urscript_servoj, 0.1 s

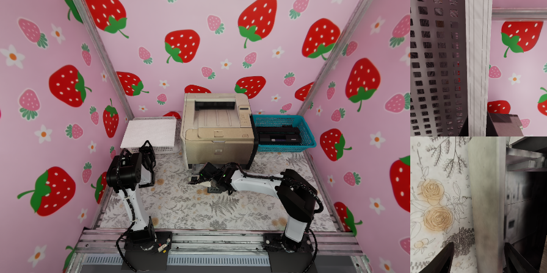R joints 58 106 68 -28 17 -35, 261 24 62, 45 18 -87, 89 -5 45, 63. L joints 9 118 35 80 -3 -89, 463 390 113, 97 22 -5, 5 1 100, 11. Camera -127 55 888, 64 1 -77, 1 -100 0
servoj([1.0161, 1.8528, 1.1862, -0.4884, 0.3004, -0.6139]) # right
rq_move(86) # right
servoj([0.1603, 2.0518, 0.6066, 1.3926, -0.0599, -1.5597]) # left
rq_move(227) # left

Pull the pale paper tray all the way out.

servoj([1.1729, 1.6714, 0.9984, -0.5602, 0.1611, -0.4068]) # right
rq_move(88) # right
servoj([0.1603, 2.0512, 0.6066, 1.3918, -0.0598, -1.5597]) # left
rq_move(255) # left
